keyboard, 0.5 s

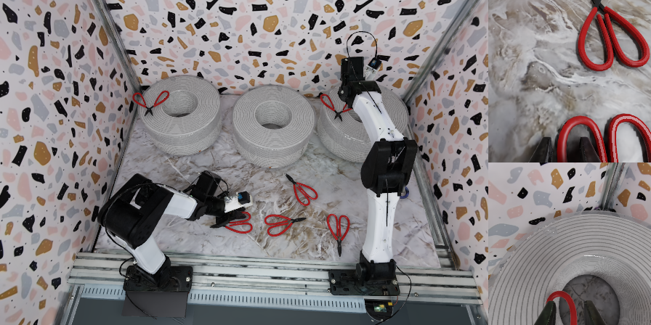R 413 730 740, 53 60 60, 74 1 -67, 21. L -6 918 364, 76 65 8, 10 -1 -99, 22. Camera 931, 0 85 52, 100 0 0

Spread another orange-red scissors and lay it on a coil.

R> r1 L> x1
